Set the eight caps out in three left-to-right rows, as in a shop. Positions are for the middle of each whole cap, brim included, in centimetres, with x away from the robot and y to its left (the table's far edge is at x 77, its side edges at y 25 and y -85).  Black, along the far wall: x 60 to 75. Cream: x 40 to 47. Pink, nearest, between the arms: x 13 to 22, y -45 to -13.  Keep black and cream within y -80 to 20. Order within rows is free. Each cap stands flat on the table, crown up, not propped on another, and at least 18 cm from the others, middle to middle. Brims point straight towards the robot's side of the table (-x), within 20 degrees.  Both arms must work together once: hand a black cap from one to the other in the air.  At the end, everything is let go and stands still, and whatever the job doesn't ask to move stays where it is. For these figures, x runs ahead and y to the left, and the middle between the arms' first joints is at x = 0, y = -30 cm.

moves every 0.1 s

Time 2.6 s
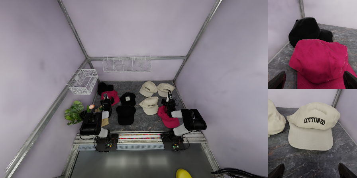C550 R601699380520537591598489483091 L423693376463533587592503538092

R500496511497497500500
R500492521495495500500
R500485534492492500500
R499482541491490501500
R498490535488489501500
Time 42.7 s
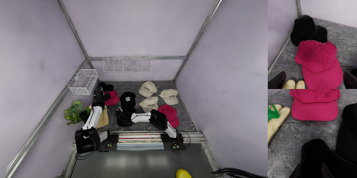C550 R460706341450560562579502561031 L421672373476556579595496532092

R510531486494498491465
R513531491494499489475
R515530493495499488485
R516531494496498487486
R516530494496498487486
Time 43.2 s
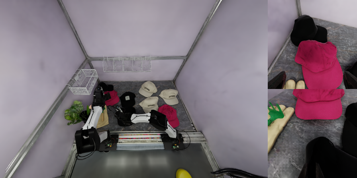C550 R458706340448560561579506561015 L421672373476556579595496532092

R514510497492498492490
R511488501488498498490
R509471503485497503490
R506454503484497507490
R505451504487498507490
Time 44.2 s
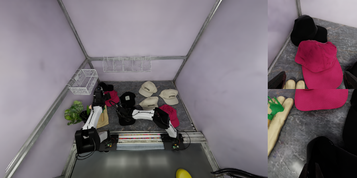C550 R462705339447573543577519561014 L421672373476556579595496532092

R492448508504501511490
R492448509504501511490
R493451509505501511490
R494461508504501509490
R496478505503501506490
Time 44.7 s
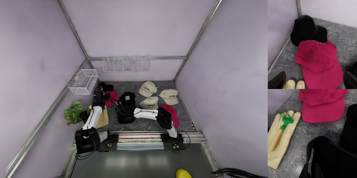C550 R460692340441567545575525561014 L421672373476556579595496532092

R497494502
R499505500
R500507500
R500507500
R501507500
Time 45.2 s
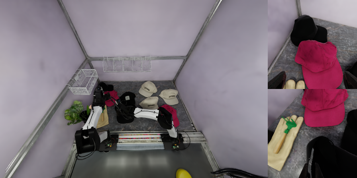C550 R459690341440565546575526561014 L421672373476556579595496532092

R501508499
R502508500
R502509500
R503509500
R502508499
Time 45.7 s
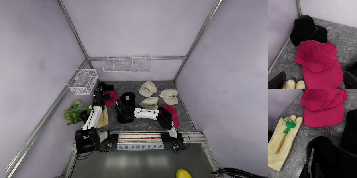C550 R459690341440565547575526561014 L421672373476556579595496532092

R501506500
R500504500
R500504500
R500503500
R500502500
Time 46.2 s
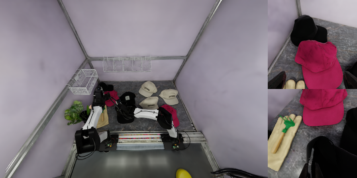C550 R460691341441566546575525561014 L421672373476556579595496532092

hold
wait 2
R507492509
R514484517501499499490
R521477525
R527469529502497500490
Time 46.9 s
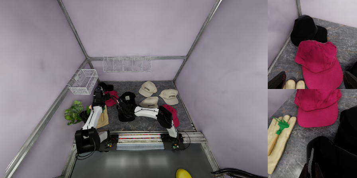C550 R463692347443567548577523559014 L421672373476556579595496532092

R528460528503496501490
R519460515503495502490
R518461513503494502490
R521466514502494501490
R525465518502494501490
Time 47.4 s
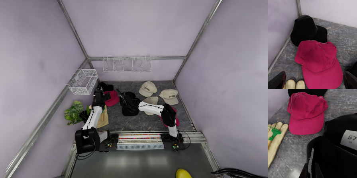C550 R472685358444567549577521560013 L421672373476556579595496532092

R521467514502495502490
R523465516503495502490
R523465515503494502490
R527465518503493502490
R520468512503494502490
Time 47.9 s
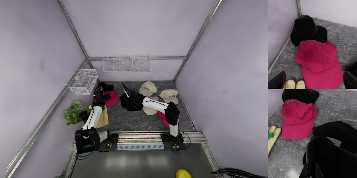C550 R482680369444566550577520560013 L421672373476556579595496532092

R522467514504494502490
R523466514504494502490
R526463518504493503490
R519464512504494504490
R521461515505494504490
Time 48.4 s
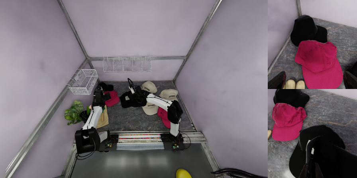C550 R493677378445567551578518560013 L421672373476556579595496532092

R521459515505494504490
R524457519506493504490
R518459512506494505490
R521460514506494505490
R522460513506493504490
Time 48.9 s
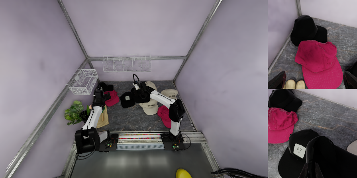C550 R502674388445566551577517561013 L421672373476556579595496532092

R525459517506493504490
R518461512506494504490
R520464513506494504490
R521468513506493504490
R525468517506493504490
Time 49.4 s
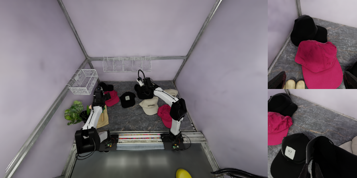C550 R513668397443563553576516563013 L421672373476556579595496532092

R518471512505494503490
R520473514505494503490
R520478514505493503490
R523482518504493503490
R517487513503493502490
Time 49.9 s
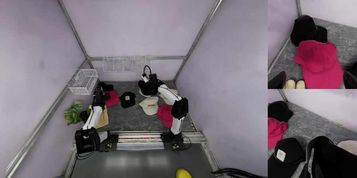C550 R524662406442559557576514563013 L421672373476556579595496532092

R519488515503494502490
R519487514504493502490
R524484518505493503490
R516486512504493502490
R520486514504494502490
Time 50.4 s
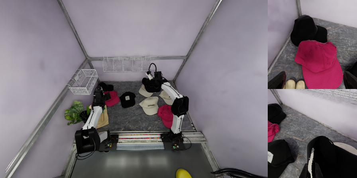C550 R536661415442556559576512563013 L421672373476556579595496532092

R520487515504493503490
R524487519505493503490
R517489512504494503490
R520490513504494503490
R520489514505494503490
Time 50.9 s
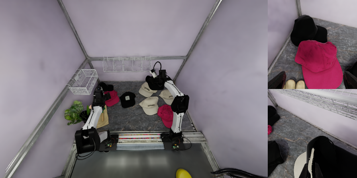C550 R547660424441554561576511564013 L421672373476556579595496532092

R523487519507493504490
R516489512505494503490
R519491513505494504490
R519490515506494504490
R523490520508494504490
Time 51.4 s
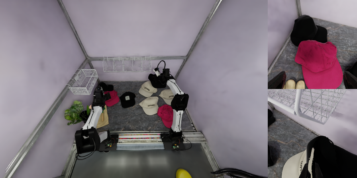C550 R557661432440549563576510565013 L421672373476556579595496532092

R517491514506494504490
R519493515506495504490
R519493517508495504490
R523493521509495505490
R516492514508495504490
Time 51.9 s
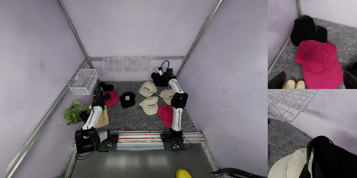C550 R568664441439545566576510564013 L421672373476556579595496532092

R519496515508495504490
R519497515509495504490
R522498520511495505490
R516497513509495504490
R516503510508496505490
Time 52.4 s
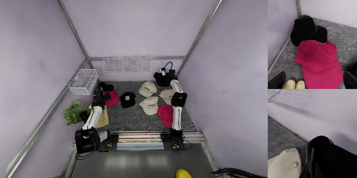C550 R579670449439540569577509563013 L421672373476556579595496532092

R515507509508496505490
R516512511508496506490
R511513508505496505490
R510524503502497506490
R507527499502497506490
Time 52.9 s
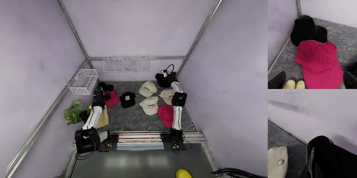C550 R586679452439535571578510562013 L421672373476556579595496532092

R504521498503497505490
R502518497504497505490
R501515497505497504490
R499513497504496504490 L513503504498504500500
R498508497504496503490 L526505509495507500500
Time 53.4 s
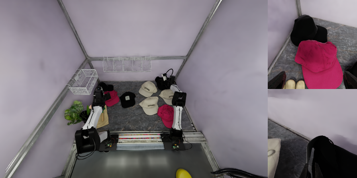C550 R588691451439534572578513561013 L422672373477556579595496531092

R497502499504496502490 L538507513493510501500
R497502498503496502490 L545508514491512501500
R497503497503496502490 L543509512490511501500
R497503497502496502490 L527508506492507501500
R497504496501496502490 L527509504492507502500
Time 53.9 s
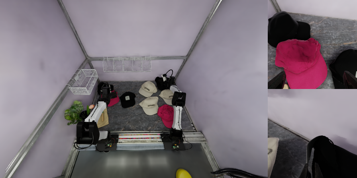C550 R588693452439532572578512561013 L439674380490563577599498515092

R497503497501496502490 L531510504491508502500
R497504496501496502490 L538511508490510502500
R497505496500496502490 L530509505492507502500
R496507495500496502515 L528511503491507502500
R495510494500496503515 L531512504491508502500
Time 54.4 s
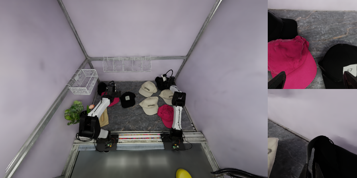C550 R588693452439531573578511561020 L451677384498569572600500503092

R494512494500496503512 L539512508490510502500
R495509494500496502500 L531511503492508502500
R493508498502496498500 L530513501491508502500
R492508500503497493500 L532513502491509502500
R491510502505498490500 L538513505491510502500
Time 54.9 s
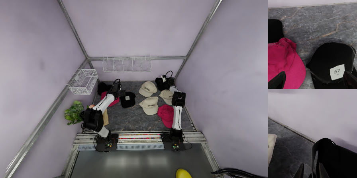C550 R588696452440532573579508561026 L464679389504574567600501493092

R494509502504498490500 L533513502492509502500
R491509502504498491500 L527513498492508502500
R489509502503498491500 L522512498492507502500
R490509502503498492500 L521511499493507502500
R490509501502498493500 L521511498493507502500
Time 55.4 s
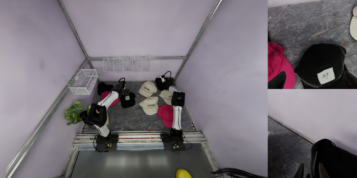C550 R588698453444534576580497560026 L474682392509578562599501484092

R490509500502497494500 L518512495494506502500
R491508500501497495500 L515510495494505502500
R491508500501497495500 L513509495495505502500
R491507499501497496500 L512508496495505501500
R490506499501497496500 L512508496495505501500
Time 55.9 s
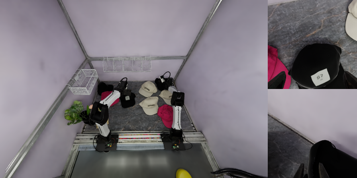C550 R587699454447536577580491560026 L478683393511579560598501480092

R490504499501497496500 L513509496495505502500
R491504499500497497500 L511509495495504502500
R492504499500497499500 L508508494496503502500
R493504498 L504507493496503501500
R492504498 L503506494496502501500
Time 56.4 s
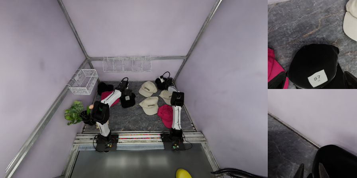C550 R587700454448536577580488559026 L480684393512580558598501478092

R492503498 L503506494497502501500
R493504498 L503506494497502501500
R493503498 L503505495497502501500
R495501498 L503505496497502501500
R497499499 L502504498
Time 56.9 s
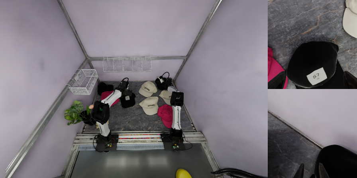C550 R585701454446537576579489561026 L481686392512582556597501477092

R499498499
R499498499
R500498500 L500498501
R501498500 L500498501
R501498500 L500498501
R501498501
R501498501
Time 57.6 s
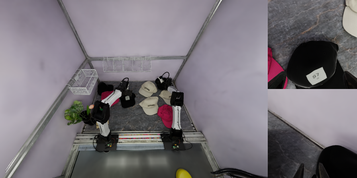C550 R585701454445537575578489562026 L481686392512582555597501476092

R501498501
hold
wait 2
R499503502501501495506 L513506503499503500500
R498506504503502491506 L526513506497506501500
R496509506505503487500 L537520508495509501500
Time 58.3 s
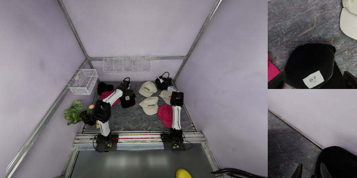C550 R585701454447537576577485562032 L486687394514583555596501473092

R496508506504502489500 L529519504494508501500
R495499502503502492500 L517524500495505501500
R497491499501502495500 L508523499497503501500
R500487498500503497500 L506522500498502500500
R499481497500503498500 L504518501
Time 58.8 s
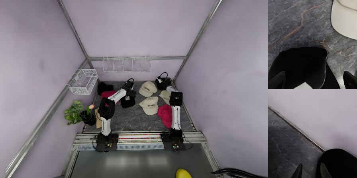C550 R582702455450540576576479561032 L493694395517585550594500467092

R498474497501502498500 L501514500
R497469497502502498500 L500510498
R497464497503502499500 L499509498
R498462498504502499500 L499509498
R499464498504502499500 L499508498
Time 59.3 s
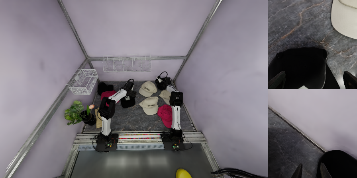C550 R581699454450541576576479561032 L494695395518585549594500466092

R499467497503502499500 L499506498
R499469497502502499500 L499504499
R499471497502502499500 L499503499
R499472498503501499500
R499473499504501499500
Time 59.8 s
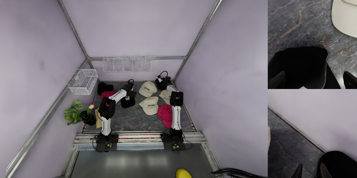C550 R581698453450542576576480561032 L494697395518585549594500466092

R499472499504501499500
R499472499504502499500
R499472499504502499500
R499475499504501499500
R500484499
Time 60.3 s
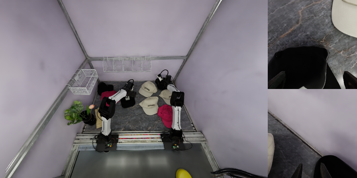C550 R581690453451539578576477560032 L493697395518585549594500466092

hold
R501510500
R501512500
R501510500
R501509500
